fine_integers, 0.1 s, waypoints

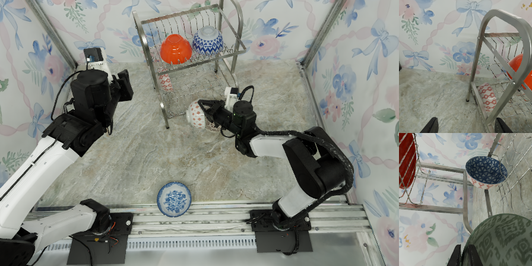R 377 -41 178, 68 73 -13, 6 -22 -97, 8. L 357 206 349, 96 1 -27, 5 -99 12, 53. Camera -105 -19 836, 48 -2 -88, -2 -100 1
37685,-4054,17827,-16806,4768,-7015,826,35746,20567,34861,24496,1658,18550,5325

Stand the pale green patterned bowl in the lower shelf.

37894,-3659,21827,-15778,3910,-7565,0,35743,20569,34888,24559,1595,18565,5438
